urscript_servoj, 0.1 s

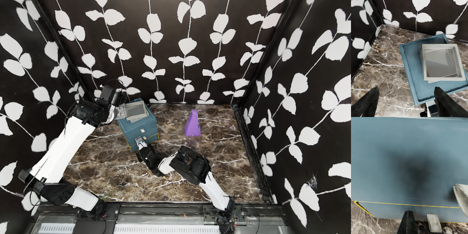R joints 60 129 66 40 23 9, 342 145 51, 77 52 -37, 56 -83 1, 0. L joints -26 88 106 -71 -32 -33, 355 227 356, 69 23 -69, 31 -95 -2, 79. Camera -124 -57 904, 64 -1 -77, 1 -100 2
servoj([1.0451, 2.2497, 1.1541, 0.6913, 0.4068, 0.1492]) # right
rq_move(255) # right
servoj([-0.4536, 1.5285, 1.8576, -1.2469, -0.5633, -0.5785]) # left
rq_move(44) # left

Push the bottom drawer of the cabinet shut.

servoj([1.0452, 2.2460, 1.1534, 0.6947, 0.4166, 0.1485]) # right
rq_move(254) # right
rq_move(41) # left
